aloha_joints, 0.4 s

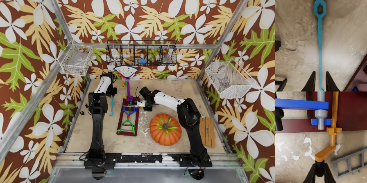R joints 40 125 98 -48 2 -46, 372 -6 51, 19 12 -97, 98 -9 18, 14. L joints -2 143 131 -77 -2 -7, 485 295 53, -1 3 -100, 9 -100 -3, 18. Camera -118 66 881, 63 0 -78, 0 -100 0
[-0.031, 2.501, 2.289, -1.349, -0.027, -0.125, 0.19, 0.692, 2.187, 1.706, -0.843, 0.038, -0.808, 0.16]

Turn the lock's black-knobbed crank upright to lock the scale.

[-0.031, 2.501, 2.289, -1.349, -0.027, -0.125, 0.20, 0.638, 2.281, 1.921, -1.000, -0.029, -0.846, 0.14]
